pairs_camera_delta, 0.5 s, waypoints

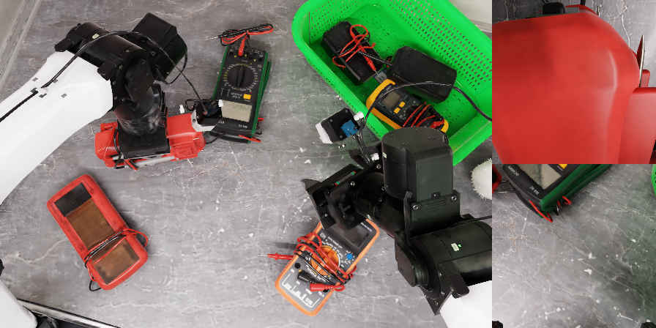R 125 10 619, -36 -31 88, 84 -51 16, 79. L -153 -41 697, -2 30 95, 15 94 -30, 47. Camera 750, 0 -29 -96

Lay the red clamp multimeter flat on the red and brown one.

R: position x=+0 y=+0 z=+0 rotation rx=-0.1 ry=+0.0 rz=-0.4 grip=-1 | L: position x=+0 y=-4 z=-11 rotation rx=+1.1 ry=+0.8 rz=+0.6 grip=-6
